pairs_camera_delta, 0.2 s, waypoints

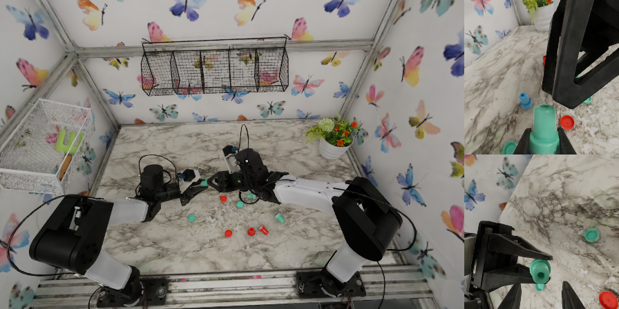R -61 91 768, -80 7 60, 60 -1 80, 37. L -106 111 798, 86 -14 49, 38 82 -44, 25. Camera 808, -1 -62 -78

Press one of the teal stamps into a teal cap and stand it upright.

R: grip=-1 | L: position x=+0 y=+0 z=-1 rotation rx=+0.2 ry=-0.1 rz=+0.0 grip=-25
